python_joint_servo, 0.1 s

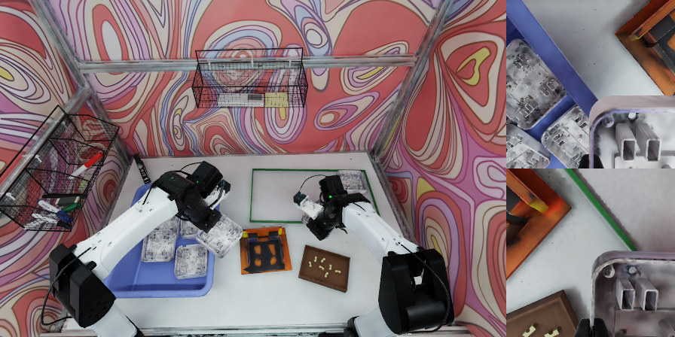R joints 8 88 61 -46 -11 -36, 321 -227 100, 27 21 -94, 71 -70 4, 2. L joints -36 97 93 -72 -3 4, 299 105 188, 22 -8 -97, -61 -79 -7, 2. Camera -100 -44 873, 66 1 -75, -1 -100 -3
right.servo_j([0.147, 1.542, 1.070, -0.800, -0.184, -0.634])
right.gripper.move(0.002)
left.servo_j([-0.621, 1.696, 1.617, -1.249, -0.059, 0.066])
left.gripper.move(0.002)

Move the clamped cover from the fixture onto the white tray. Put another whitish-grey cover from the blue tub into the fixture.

right.servo_j([-0.006, 1.673, 1.216, -0.776, -0.126, -0.429])
right.gripper.move(0.000)
left.servo_j([-0.720, 1.931, 1.963, -1.389, -0.010, 0.393])
left.gripper.move(0.000)
